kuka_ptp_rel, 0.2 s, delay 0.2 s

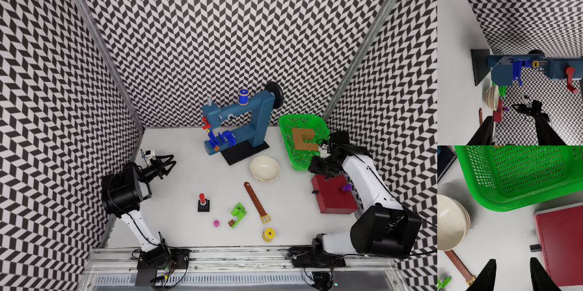R joints -10 80 69 -60 -5 6, 305 -340 170, 32 3 -95, -25 -96 -11, 42. L joints 24 110 36 75 77 -89, 385 298 154, 60 -80 0, -1 0 100, 45. Camera -120 72 884, 63 1 -78, -1 -100 -2

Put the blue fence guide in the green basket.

R: PTP_REL {A1 5.14, A2 -1.45, A3 -3.08, A4 6.29, A5 1.00, A6 1.73}
R: GRIP(41.8)
L: GRIP(44.8)
